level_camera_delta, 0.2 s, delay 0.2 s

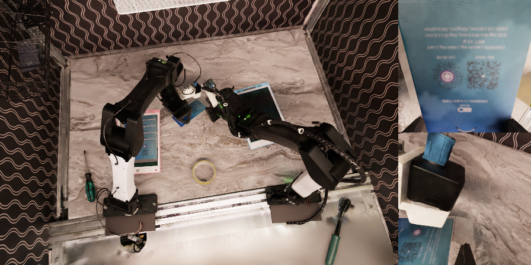R 23 812 391, -49 59 63, 78 -1 62, 0. L -80 839 337, 27 91 -31, 57 -41 -71, 75. Camera 918, -1 95 31, 100 2 0

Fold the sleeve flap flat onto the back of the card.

R512539484500501501500 L499501500500500501487
